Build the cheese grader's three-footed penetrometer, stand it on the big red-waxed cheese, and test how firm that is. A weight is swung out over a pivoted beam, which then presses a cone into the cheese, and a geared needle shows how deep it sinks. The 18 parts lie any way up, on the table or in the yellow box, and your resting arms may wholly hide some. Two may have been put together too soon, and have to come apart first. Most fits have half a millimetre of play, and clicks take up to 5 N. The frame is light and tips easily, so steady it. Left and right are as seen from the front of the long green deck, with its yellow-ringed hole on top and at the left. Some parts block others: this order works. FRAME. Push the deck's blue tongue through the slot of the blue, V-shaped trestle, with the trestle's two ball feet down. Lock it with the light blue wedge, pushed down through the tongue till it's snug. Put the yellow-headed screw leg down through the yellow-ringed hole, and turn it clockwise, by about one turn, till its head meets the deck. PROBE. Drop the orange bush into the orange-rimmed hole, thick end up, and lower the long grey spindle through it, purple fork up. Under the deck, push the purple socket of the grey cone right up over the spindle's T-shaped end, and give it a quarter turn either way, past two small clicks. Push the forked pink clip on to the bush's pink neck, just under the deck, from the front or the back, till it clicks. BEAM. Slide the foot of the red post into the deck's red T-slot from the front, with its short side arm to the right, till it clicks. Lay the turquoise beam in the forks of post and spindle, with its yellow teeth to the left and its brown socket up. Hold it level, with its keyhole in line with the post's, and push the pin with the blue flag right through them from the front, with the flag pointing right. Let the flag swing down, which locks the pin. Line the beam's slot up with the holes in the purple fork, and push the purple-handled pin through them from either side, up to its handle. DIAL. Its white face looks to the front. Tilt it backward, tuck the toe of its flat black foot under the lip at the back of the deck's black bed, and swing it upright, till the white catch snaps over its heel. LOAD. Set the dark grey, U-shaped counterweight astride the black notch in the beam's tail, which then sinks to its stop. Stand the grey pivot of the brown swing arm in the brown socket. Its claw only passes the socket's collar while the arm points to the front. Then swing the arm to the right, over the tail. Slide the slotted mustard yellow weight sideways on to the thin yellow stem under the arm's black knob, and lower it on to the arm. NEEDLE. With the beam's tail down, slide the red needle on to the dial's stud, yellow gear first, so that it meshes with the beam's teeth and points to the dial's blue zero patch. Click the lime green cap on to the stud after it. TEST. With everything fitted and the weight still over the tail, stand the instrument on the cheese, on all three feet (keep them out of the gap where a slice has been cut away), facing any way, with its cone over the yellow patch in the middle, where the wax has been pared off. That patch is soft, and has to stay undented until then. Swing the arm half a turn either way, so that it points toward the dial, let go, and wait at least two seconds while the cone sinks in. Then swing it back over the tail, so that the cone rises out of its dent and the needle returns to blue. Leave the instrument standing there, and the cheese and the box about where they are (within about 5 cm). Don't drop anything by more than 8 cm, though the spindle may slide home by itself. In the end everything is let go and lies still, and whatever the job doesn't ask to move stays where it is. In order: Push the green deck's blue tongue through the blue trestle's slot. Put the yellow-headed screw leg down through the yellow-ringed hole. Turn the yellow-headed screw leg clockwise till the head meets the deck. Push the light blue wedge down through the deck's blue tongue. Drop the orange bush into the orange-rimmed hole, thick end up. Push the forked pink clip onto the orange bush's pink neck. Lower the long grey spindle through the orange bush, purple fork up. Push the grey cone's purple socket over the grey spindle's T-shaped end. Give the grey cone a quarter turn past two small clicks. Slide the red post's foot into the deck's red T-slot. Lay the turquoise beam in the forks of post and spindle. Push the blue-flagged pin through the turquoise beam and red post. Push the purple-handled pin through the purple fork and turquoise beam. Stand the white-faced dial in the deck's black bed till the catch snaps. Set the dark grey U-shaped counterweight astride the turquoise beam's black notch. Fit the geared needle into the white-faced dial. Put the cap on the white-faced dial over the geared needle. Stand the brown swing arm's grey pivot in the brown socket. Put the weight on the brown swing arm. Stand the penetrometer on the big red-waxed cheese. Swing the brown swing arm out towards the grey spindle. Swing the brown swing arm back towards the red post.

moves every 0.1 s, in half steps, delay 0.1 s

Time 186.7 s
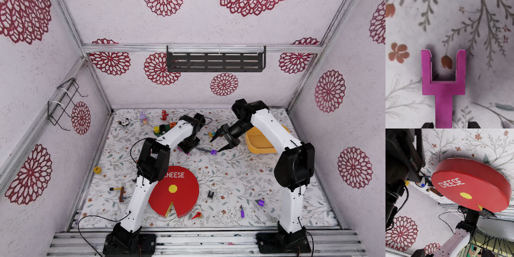C551 R525675367429567479558539429046 L494717388490599513570498571027

R481524510532478495500 L460426458496536493500
R471540518549466491500 L434408440497562487500
R464554522563458486500 L416398437501580480500
R458560529573450484500 L407394439510596476500
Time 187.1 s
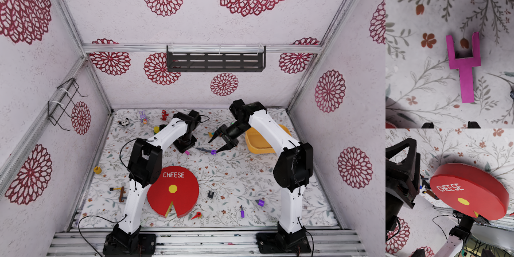C551 R523678367432571481564546438046 L488706381496599511581496559027

R458566538582446482500 L411396440516606475500
R458568548591442480500 L426410440521606478500
R455570551595440479500 L439422443525604481500
R452566557597440479500 L454442450524590487500
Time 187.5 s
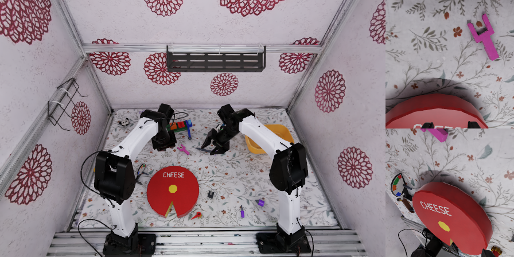C551 R516688369441580490579555474046 L471689372514598516596483520027

R451560561600438478500 L465456457523578491500
R448554566602440478500 L485478468513556495500
R447552570603440479500 L497496477507538496500
R447548570598444477500 L506504485501522496500
